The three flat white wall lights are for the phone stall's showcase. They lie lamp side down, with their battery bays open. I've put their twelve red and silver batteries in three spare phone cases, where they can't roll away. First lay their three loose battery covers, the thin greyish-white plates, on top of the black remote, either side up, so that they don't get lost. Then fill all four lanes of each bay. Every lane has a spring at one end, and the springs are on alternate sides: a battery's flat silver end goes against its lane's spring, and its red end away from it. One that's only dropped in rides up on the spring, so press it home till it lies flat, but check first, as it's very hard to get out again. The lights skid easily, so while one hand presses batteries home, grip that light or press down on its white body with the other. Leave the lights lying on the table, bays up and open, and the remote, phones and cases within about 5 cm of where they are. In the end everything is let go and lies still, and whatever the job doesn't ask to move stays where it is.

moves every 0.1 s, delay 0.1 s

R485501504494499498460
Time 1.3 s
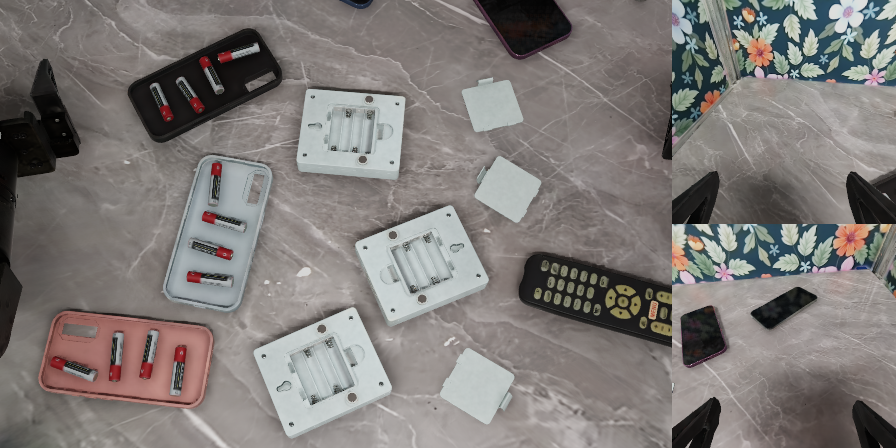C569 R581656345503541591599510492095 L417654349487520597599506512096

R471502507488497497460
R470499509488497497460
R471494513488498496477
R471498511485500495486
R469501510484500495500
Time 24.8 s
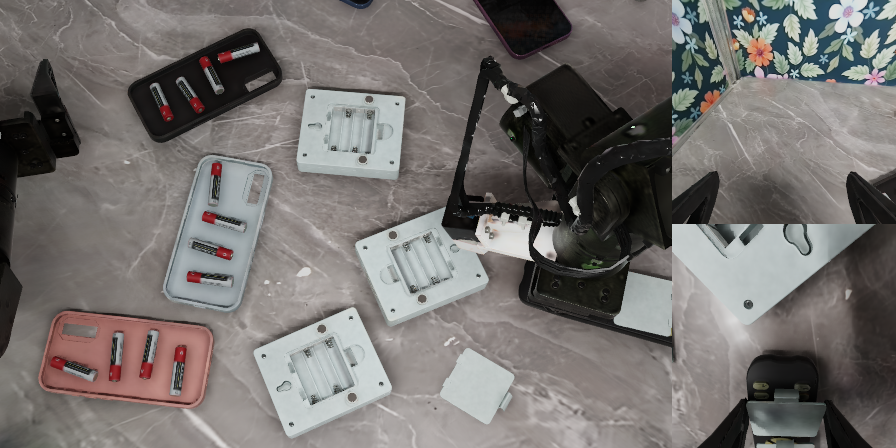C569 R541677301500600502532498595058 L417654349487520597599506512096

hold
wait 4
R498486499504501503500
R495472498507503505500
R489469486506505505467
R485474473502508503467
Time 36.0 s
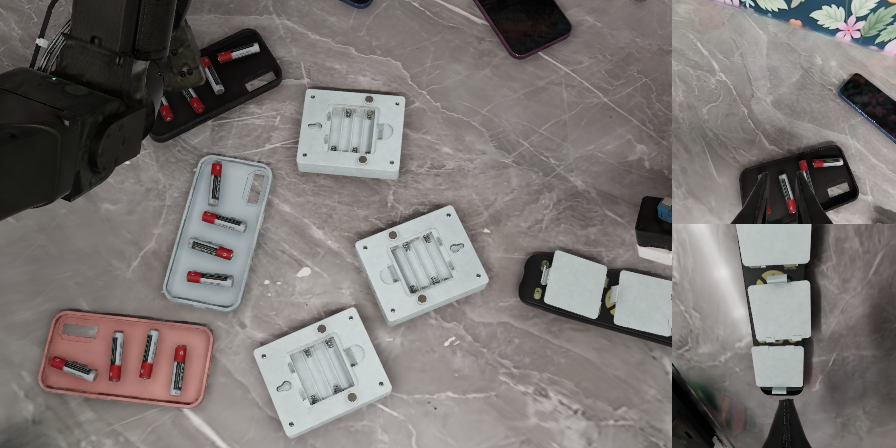C569 R571665294491600499539504592000 L452658361492563577597489520021

R459501531495516518500 L512524492478490499500
R460499532496515517500 L511522492479491499500
R458500533496516517500 L509526492479491499500
R456499533495516518500 L508531490479491498500
R457500532495515517500 L507532489479492498500
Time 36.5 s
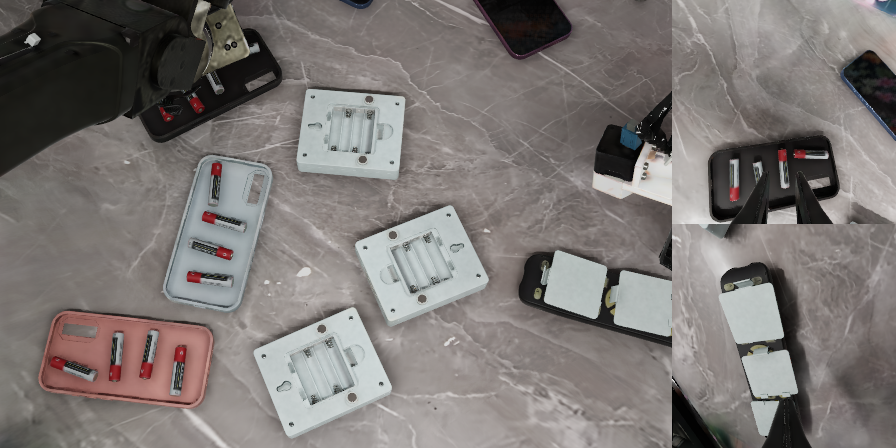C569 R559666304475597494552519583000 L459664363488577562594489531021

R456500533494514518500 L505532487480493499500
R455499534493514518500 L503530487482493499500
R457499532493514518500 L501526487484494499500
R456498532492514518500 L499519487487496500500
R455498531491514518500 L497512487490497501500
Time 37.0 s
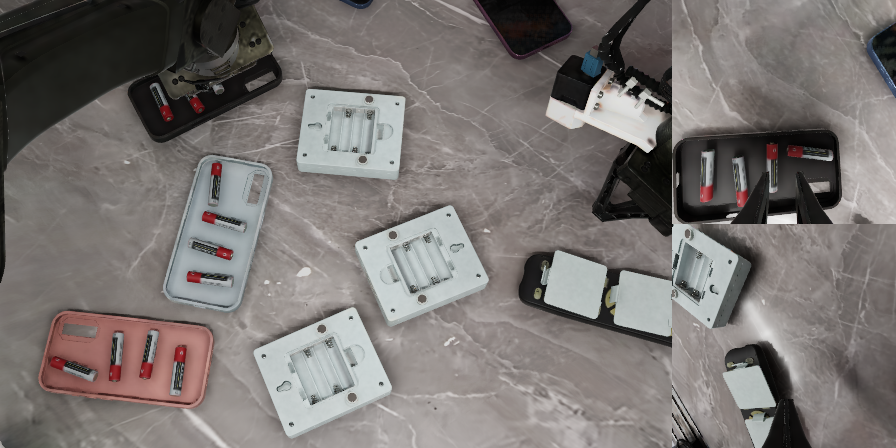C569 R547666316459591491560534572000 L462674363488587548592491539021

R456498531492512518500 L496507489493498502500
R455498531491512518500 L495506491494498502500
R454498531490512519500 L495506491495499503500
R456497530490511518500 L495506491495499503500
R455498530489511518500 L496505493495499503500
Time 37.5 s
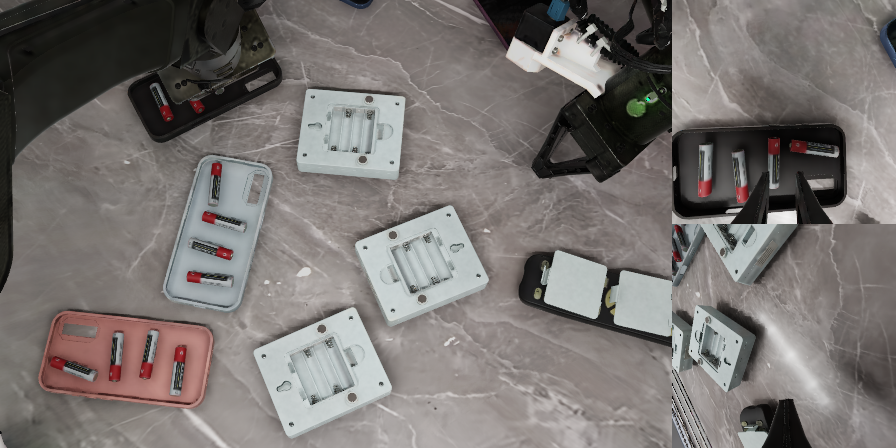C569 R535667329444582489564551558000 L462675361488589544591492541021

R454497530488511518500 L496504495496499502500
R455497529488510518500 L497502497
R457497527488510518500 L498501498
R460496524488509517500
R464495522489507516500
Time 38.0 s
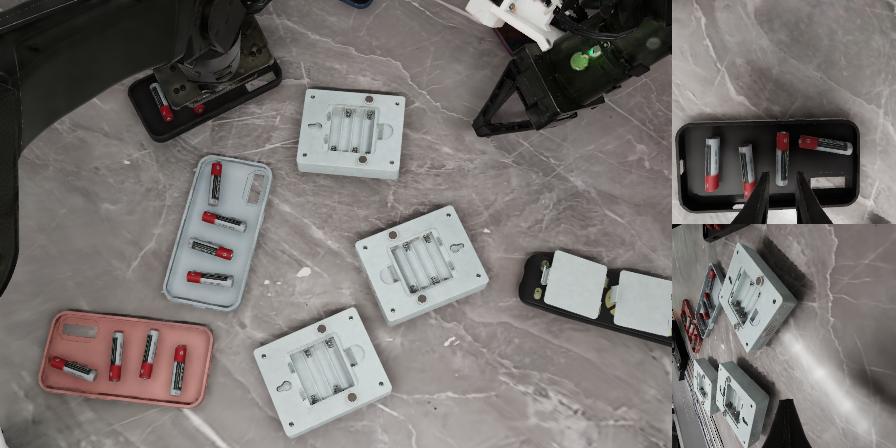C569 R523668340431571488561567542000 L462677360486590540591496541021

R467495519491506514500
R473495513493504512500
R476495510494503511500
R478496509495502511500
R479497510496502510500
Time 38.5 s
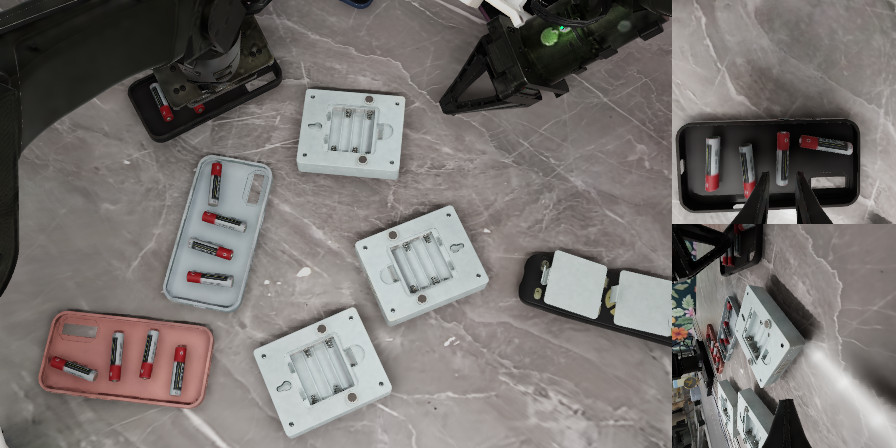C569 R516668346424564487558575531000 L462677360486590540591496541021

R480498508496501510500
R480497508496501509500
R480497508497500509500
R481497508497500509500
R483497506498500508500
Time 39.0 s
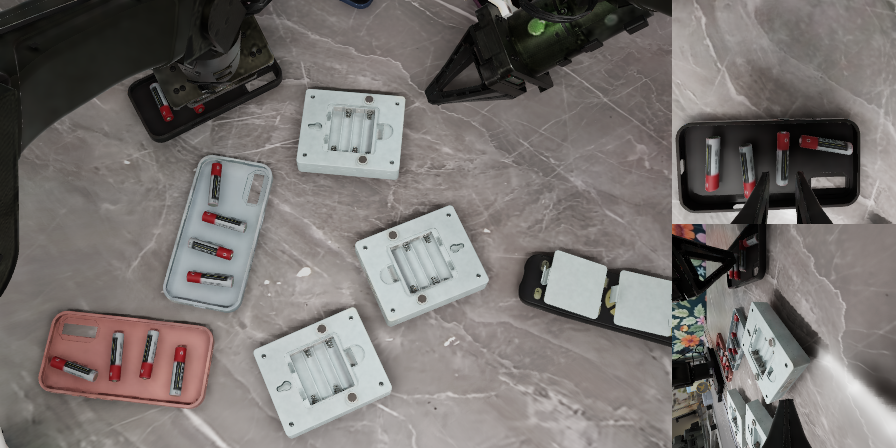C569 R513668349421560486556579526000 L462677360486590540591496541021

R486497504498500507500
R488497502499499507500
R488497502499499507500
R488497502500499507500
R489498502500499506500
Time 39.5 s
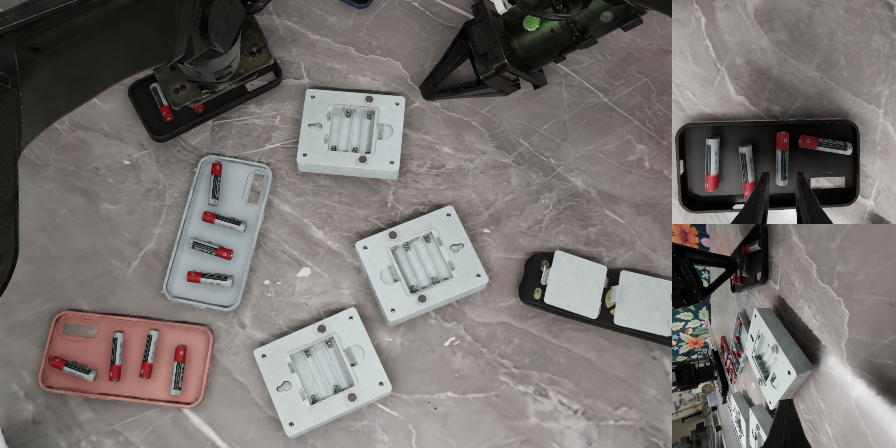C569 R512668350420558486554580524000 L462677360486590540591496541021

R490498501500499505500
R493498501500499504500
R497498501
R499499501
hold
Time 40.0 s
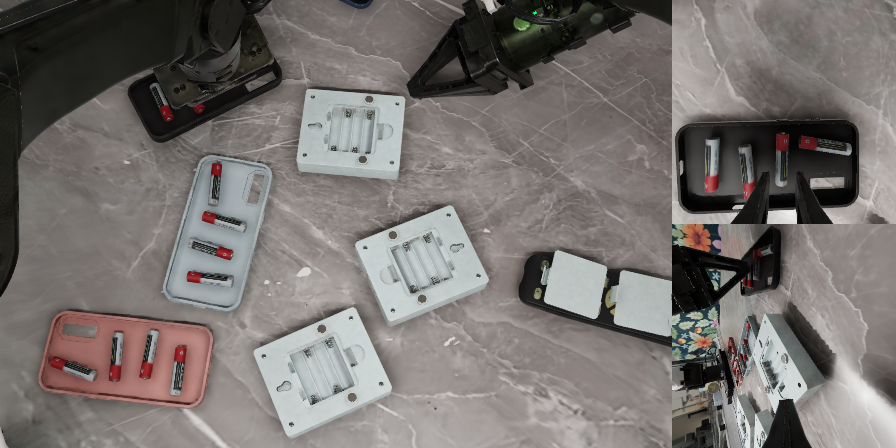C569 R509667351417554485550583525000 L462676360486590541591496542021

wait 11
L499507498499500501500
L499514496497500502500
L498520494495500502500
L498524493494500502500
L498522492494501502500
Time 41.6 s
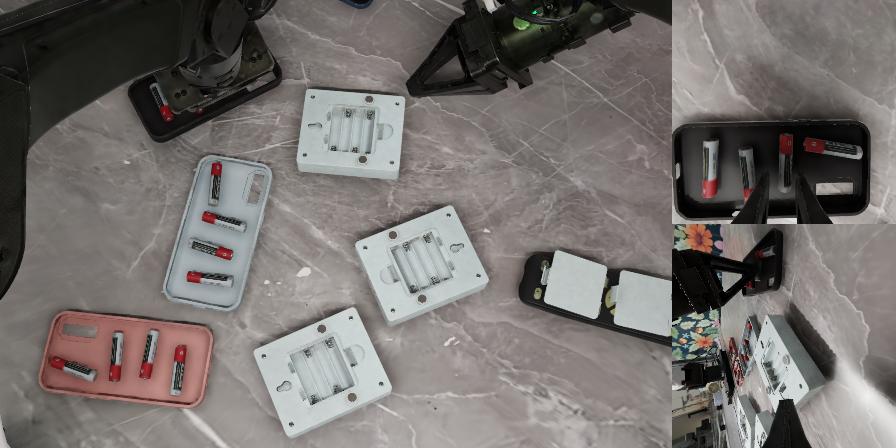C569 R509667351417554485549583525000 L461680359484591539591498542021

L499519492494501501500
L500515493495501501485
L499515493495500501485
L499515492495500501494
L499514492494500501500
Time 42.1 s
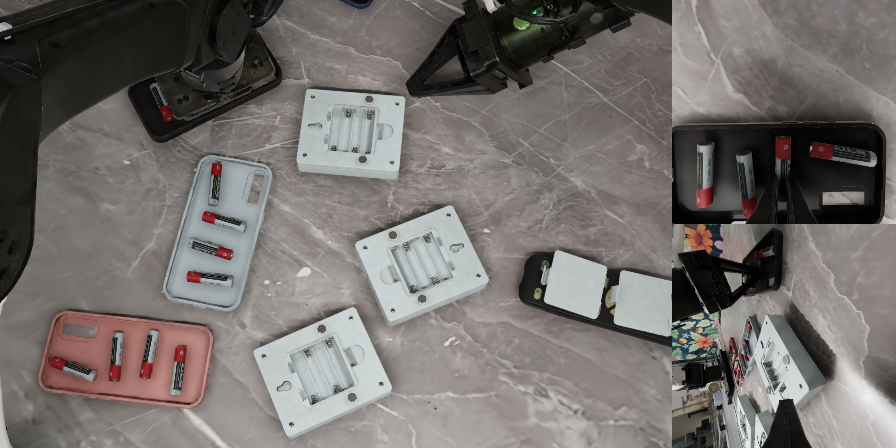C569 R509667351417554485549583525000 L461682359483591538591499542009

L499514492494501501500
L499514492494501501500
L501500496498500499500
L502485499502500497500
L506465495499506497500
L510446490496512497500
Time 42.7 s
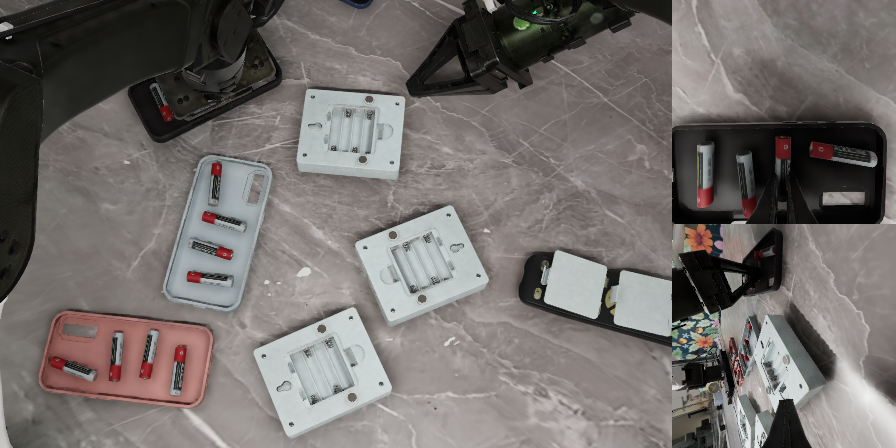C569 R509667351417554485549583525000 L461682359483591538591500542009

L523436485494518496500
L536430485494521494500
L546447480494522494500
L548467474492520495500
L543481472492518496500
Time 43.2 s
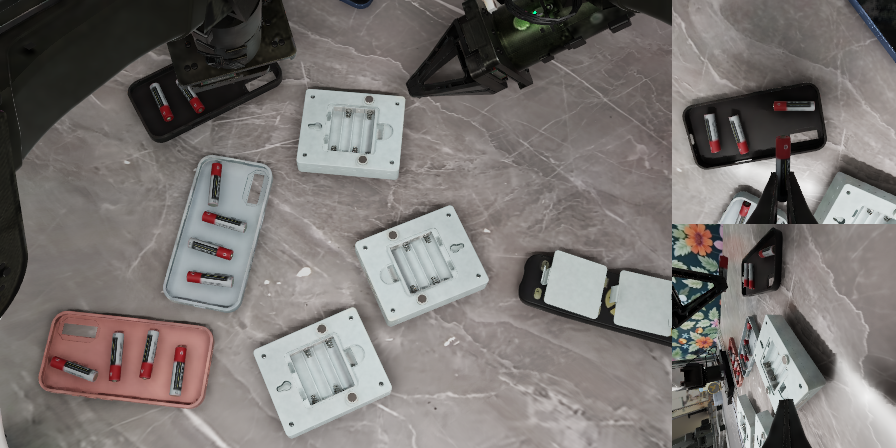C569 R509667351417554485550583525000 L471667355491594533597501523009

L542485476493516496500
L543488480494515495500
L543491482494514495500
L538499483493514496500
L532503485494513496500
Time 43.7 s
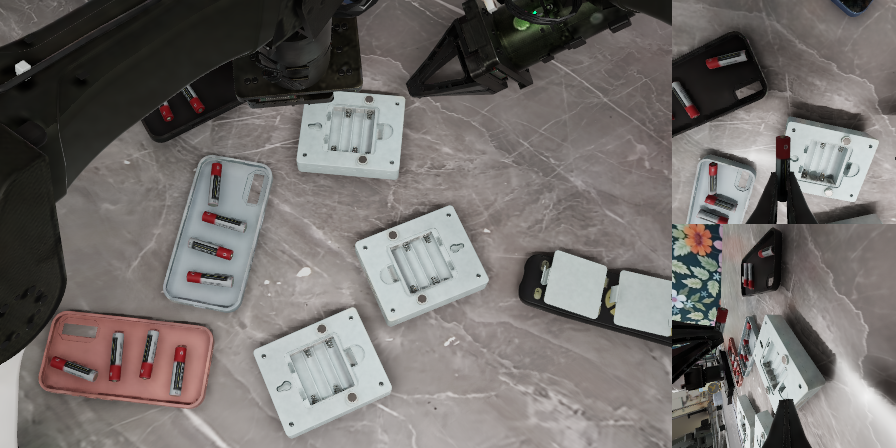C569 R509667351417554485550583525000 L488665346499596527600500503009

L526503488495511496500
L522501491496509496500
L518497495497507496500
L516497497498506495500
L514497497498505495500
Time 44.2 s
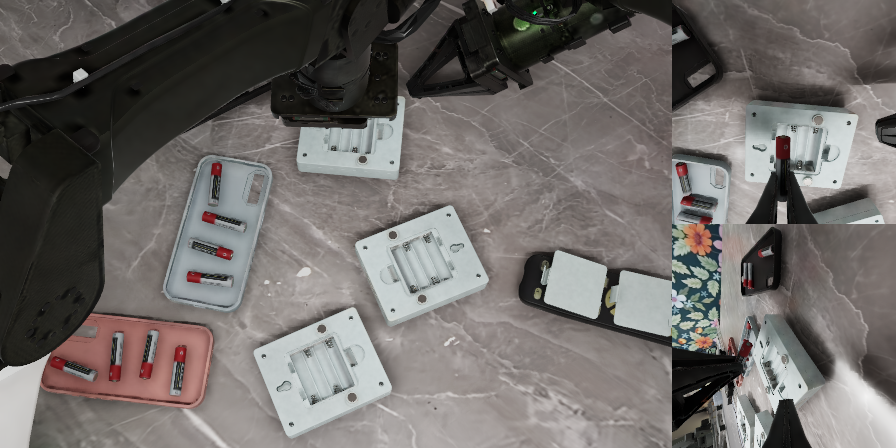C569 R509667351417554485550583525000 L495669342503598521600499492009

L513499497498505496500
L513501497499505496500
L514502498499505496500
L514502498499505495500
L511501498499504496500
